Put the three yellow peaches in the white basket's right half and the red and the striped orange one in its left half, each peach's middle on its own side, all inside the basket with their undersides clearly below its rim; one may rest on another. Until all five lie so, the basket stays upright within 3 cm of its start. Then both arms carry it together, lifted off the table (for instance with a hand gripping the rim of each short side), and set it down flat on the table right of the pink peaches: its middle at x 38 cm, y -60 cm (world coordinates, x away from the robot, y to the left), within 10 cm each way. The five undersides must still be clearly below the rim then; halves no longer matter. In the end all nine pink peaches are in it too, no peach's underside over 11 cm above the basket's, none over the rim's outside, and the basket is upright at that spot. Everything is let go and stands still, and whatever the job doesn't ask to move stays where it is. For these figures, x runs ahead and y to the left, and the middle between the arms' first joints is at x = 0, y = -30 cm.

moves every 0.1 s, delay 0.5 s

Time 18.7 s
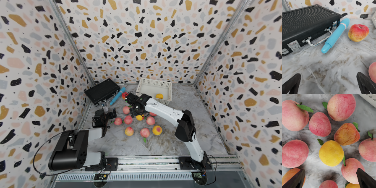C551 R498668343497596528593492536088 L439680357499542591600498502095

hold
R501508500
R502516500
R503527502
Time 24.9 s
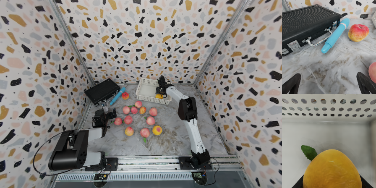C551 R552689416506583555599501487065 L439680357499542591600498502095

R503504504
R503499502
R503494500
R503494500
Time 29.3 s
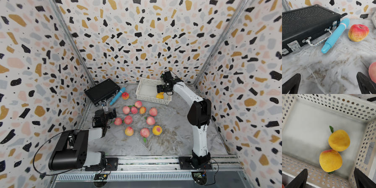C551 R547663397488587548597501522080 L439680357499542591600498502095

R461501465498472501500
R460501466499472501500
R461502464498473501500
R462503465498474501500
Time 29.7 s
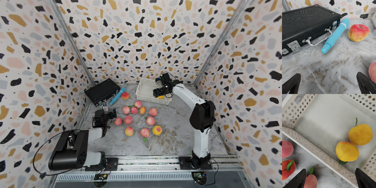C551 R538662386476588540588502547084 L439680357499542591600498502095

R472501474499481501500
R475502477499485501500
R478503480499488501500
R477502480499489502500
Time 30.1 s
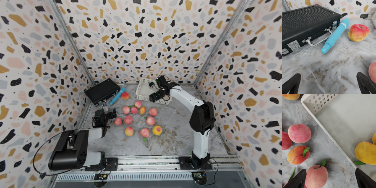C551 R529664377469590531575504566084 L439680357499542591600498502095

R479501483499491502500
R482503486500494502500
R485503490500496502500
R486504492500497502500
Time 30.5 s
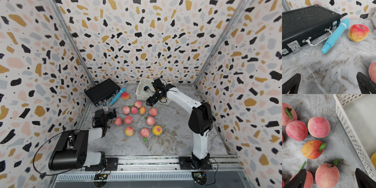C551 R521666368464591522560505580084 L439680357499542591600498502095

R484501495501497503500
R484501496502497503500
R484502495502498503500
R484502495501498503500
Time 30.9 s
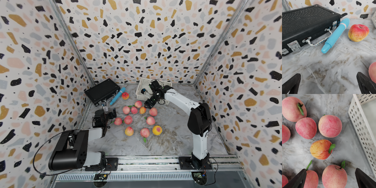C551 R517668363463591517553506584084 L439680357499542591600498502095

R486499497502498503500
R488496500502499503500
R490497500502500503500
R490496500501500503500
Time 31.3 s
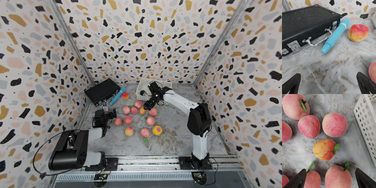C551 R515670361463592515551507585084 L439680357499542591600498502095

R491496500
R490495500501500503500
R491495500
R490495500
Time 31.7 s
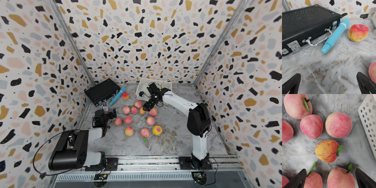C551 R514671360462591515550506586084 L439680357499542591600498502095

R490495500
R491495500
R490495500501500503500
R490495500
R490495500501500503500
R490495500
R491495500
R491495500
R494496501
R495496502
R496496502
R496496502
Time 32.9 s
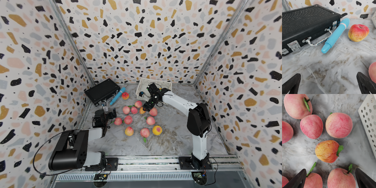C551 R513671360462591515550507586084 L439680357499542591600498502095

R496496501
R496496502
R496496501
R496496502
R496496502
R496496502
R495504502
R493512502
R491525502
R490537501
R488542503
R487547505
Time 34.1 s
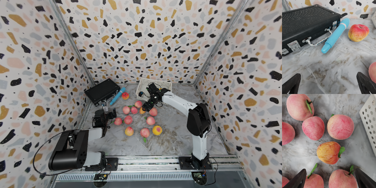C551 R512671359461591515550507586084 L439680357499542591600498502095

R488546505
R490543504
R492534503
R494527503
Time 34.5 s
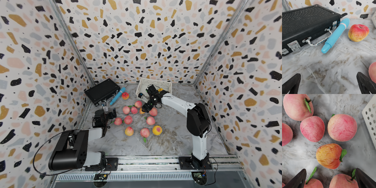C551 R511676359460590516550506587084 L439680357499542591600498502095

R496522502499501499460
R498520501499501498460
R499520499498501498474
R500519499498501498476
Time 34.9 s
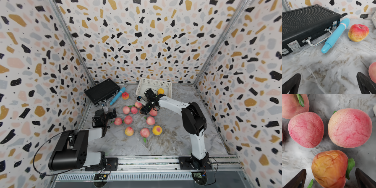C551 R508685360459590516549507587084 L439680357499542591600498502095

R500520499497501497476
R501519499497501497476
R501502499497501497490
R501485500497501497490
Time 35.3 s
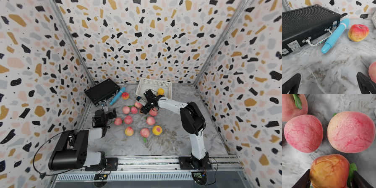C551 R507687361458589518549506587065 L439680357499542591600498502095

R501465504498502498490
R502448509500503500490
R505444516503505502490
R510444520504507504490
